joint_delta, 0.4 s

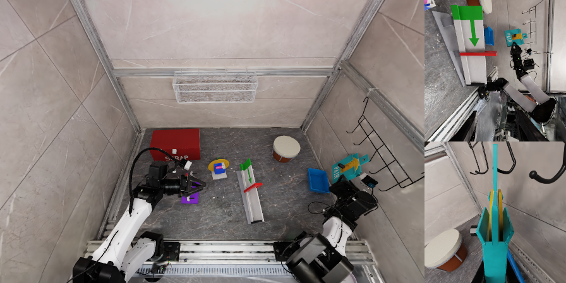R joints -53 51 17 24 -26 15, 246 -513 208, 88 -45 -16, -48 -82 -32, 17. L joints -11 55 38 -24 66 -40, 196 108 239, 12 -96 -26, -16 -27 95, 45. Camera -116 60 901, 64 0 -77, 0 -100 0

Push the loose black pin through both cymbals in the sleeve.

R501497501496514515483 L500500500500500500501
